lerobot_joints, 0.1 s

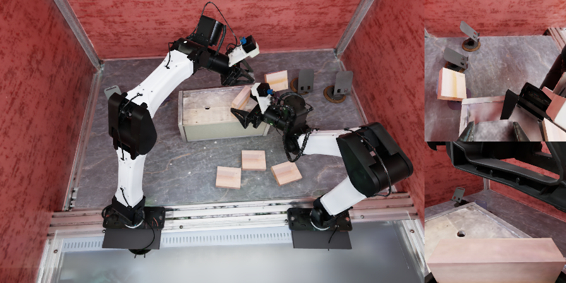R joints 25 93 33 53 -30 -1, 353 -52 181, 58 81 -11, 81 -58 -2, 86. L joints -30 120 117 -43 47 38, 395 -69 265, 3 -87 -49, -100 -3 -1, 36. Camera -138 35 845, 46 2 -89, 1 -100 -1
{"right_j1.pos": 25.2, "right_j2.pos": 92.7, "right_j3.pos": 33.3, "right_j4.pos": 53.1, "right_j5.pos": -29.9, "right_j6.pos": -0.9, "right_grip.pos": 90, "left_j1.pos": -29.8, "left_j2.pos": 119.9, "left_j3.pos": 116.9, "left_j4.pos": -43.2, "left_j5.pos": 47.4, "left_j6.pos": 38.0, "left_grip.pos": 37}

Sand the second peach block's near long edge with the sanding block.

{"right_j1.pos": 25.2, "right_j2.pos": 91.0, "right_j3.pos": 34.1, "right_j4.pos": 52.1, "right_j5.pos": -29.9, "right_j6.pos": -1.6, "right_grip.pos": 48, "left_j1.pos": -29.3, "left_j2.pos": 119.7, "left_j3.pos": 116.5, "left_j4.pos": -44.7, "left_j5.pos": 47.6, "left_j6.pos": 38.8, "left_grip.pos": 33}
